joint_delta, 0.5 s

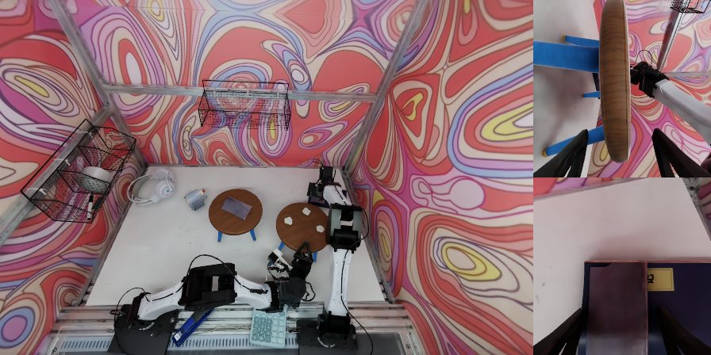R joints -1 140 110 -25 4 6, 600 -333 33, 57 -9 -82, -16 -99 0, 82. L joints -81 141 86 55 -65 -89, 243 -223 127, 96 -26 -1, 0 -3 100, 73. Camera -117 -80 915, 67 2 -74, 7 -100 4

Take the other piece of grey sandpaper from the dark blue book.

R499501490503493498501 L500500500500500500501
